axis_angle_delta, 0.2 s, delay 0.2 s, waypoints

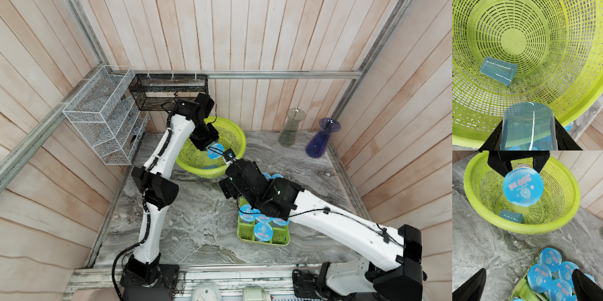R 287 15 259, 73 31 -61, 52 -83 20, 91. L 448 123 223, 24 -21 -95, 56 -76 31, 44. Camera -51 28 799, 63 4 -77, 6 -100 0

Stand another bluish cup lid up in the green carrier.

right position: 2.8 1.1 4.6; rotation: 0.36 -0.93 0.11 9.6; gripper: 9.1
left position: -3.1 -4.2 3.8; rotation: -1.00 0.04 0.05 10.3; gripper: 0.0
